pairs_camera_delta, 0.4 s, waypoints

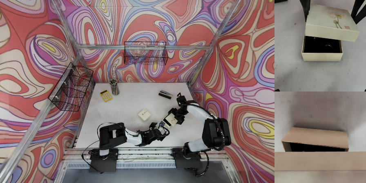R 304 235 878, -26 60 76, 66 68 -32, 86. L 190 295 823, 65 -16 74, 67 59 -46, 91. Camera 907, 0 -63 -78

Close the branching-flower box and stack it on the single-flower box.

R: position x=-1 y=+11 z=+15 rotation rx=-0.6 ry=+0.1 rz=+0.0 grip=-2 | L: position x=+0 y=+0 z=+0 grip=+1
